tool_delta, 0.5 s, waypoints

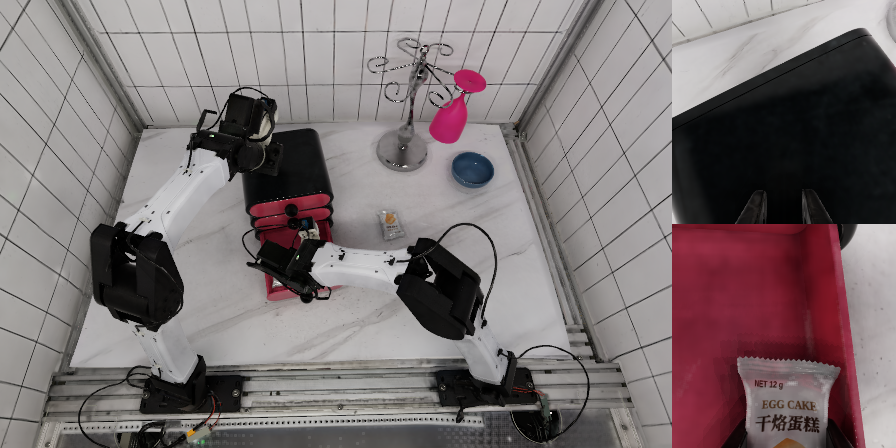R -25 845 381, 15 84 53, 97 -22 8, 39. L -142 684 575, 18 78 61, 96 0 -28, 22. Camera 884, 1 86 50, 100 -1 0

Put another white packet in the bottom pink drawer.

R506497498502502502498 L482502514499493500499
